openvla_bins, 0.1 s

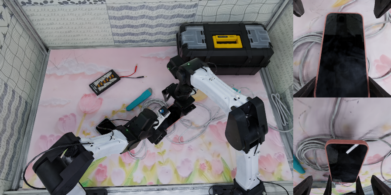R 118 40 899, -18 57 81, 65 68 -33, 87. L 52 119 915, 52 -7 85, 66 67 -34, 74. Camera 921, -1 -44 -90

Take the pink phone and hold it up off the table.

127 130 129 127 128 128 255 128 128 128 128 128 128 99
